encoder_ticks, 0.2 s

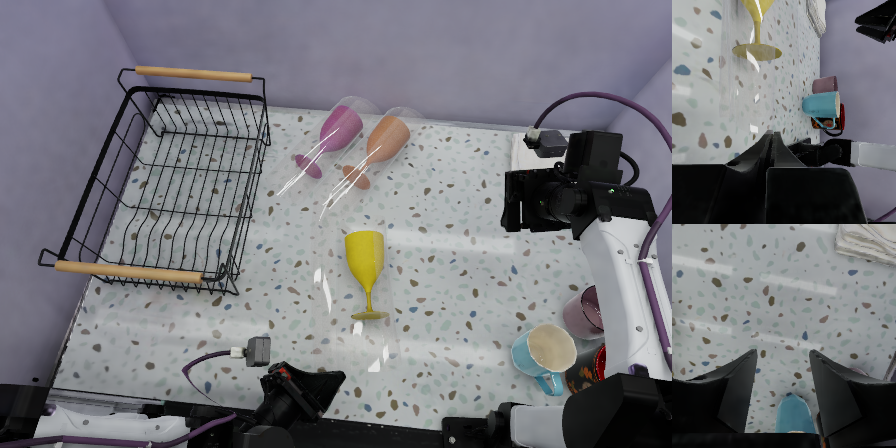R joints -9 87 80 -50 -8 -12, 358 -338 181, 54 5 -84, 10 -100 0, 56. L joints -94 70 18 22 -53 -91, 95 -11 108, 76 -57 -31, -2 -49 87, 1. Camera 5 -14 867, 44 1 -90, 1 -100 0
1948,3040,2958,1473,1959,1913,56,981,2840,2255,2295,1448,1016,1

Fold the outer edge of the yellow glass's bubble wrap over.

1948,3040,2958,1473,1959,1913,56,967,2845,2209,2423,1443,1025,0
